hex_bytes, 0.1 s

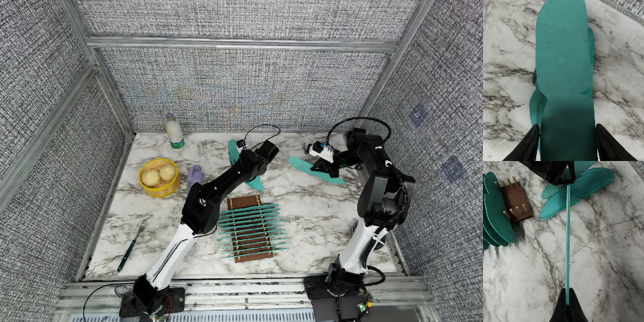R 308 745 547, -68 71 18, 27 1 96, 2. L 47 824 611, -17 78 61, 88 -16 45, 55. Camera 896, 2 79 61, 100 -3 0

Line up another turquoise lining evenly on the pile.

800800800800800800FFF7D681783B7F07F6833727
